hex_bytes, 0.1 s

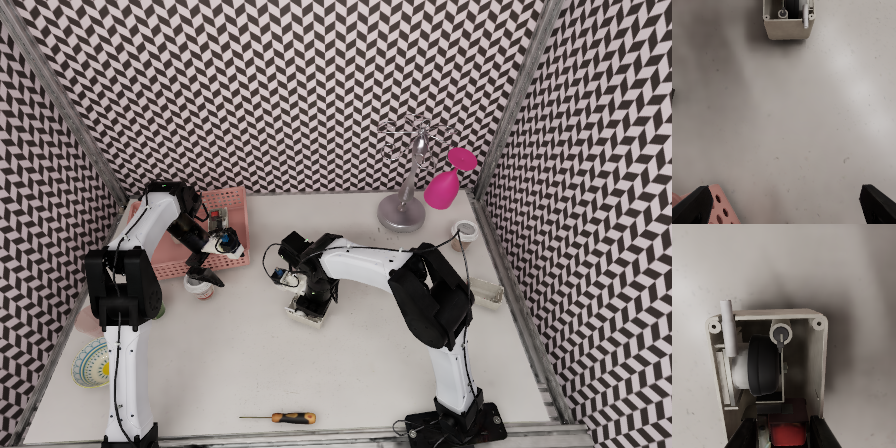R -49 823 434, -10 99 5, 39 0 92, 34. L -263 776 518, 57 80 -20, -36 3 -93, 87. Camera 874, 0 76 65, 100 0 0

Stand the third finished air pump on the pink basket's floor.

7B982E7747FE7ED7FEA5A80F7FE80B8057F4807106
